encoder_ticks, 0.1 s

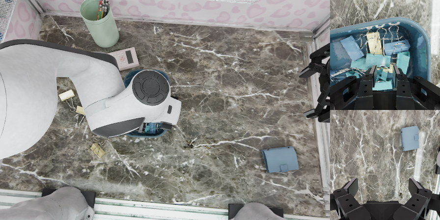R joints 1 -40 -1 -153 0 113 44, 335 -305 313, 1 1 -100, -100 -2 -1, 85. L joints 8 5 -43 -155 30 155 -10, 319 79 70, 8 14 -99, -99 15 -6, 28. Camera 147 -3 754, 28 2 -96, 8 -100 0
2057,1590,2040,307,2049,3336,2549,85,2138,2101,1558,280,2393,3811,1936,28

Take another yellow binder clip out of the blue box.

2057,1590,2040,307,2049,3336,2549,85,2129,2134,1568,295,2428,3811,1895,28
